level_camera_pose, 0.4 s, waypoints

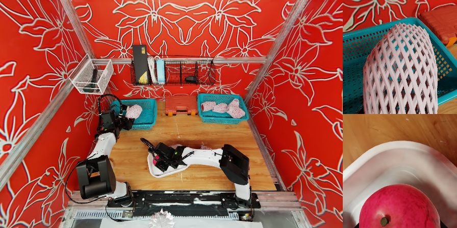R -73 830 320, -44 87 22, 45 1 89, 64. L -273 695 548, 25 51 82, 95 3 -31, 56. Camera 875, -1 77 64, 100 1 0
R482707330456587522545501589064 L432674387525551582595503469056

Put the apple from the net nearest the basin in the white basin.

R480710331453585524546500589059 L415675388500546589600501499051
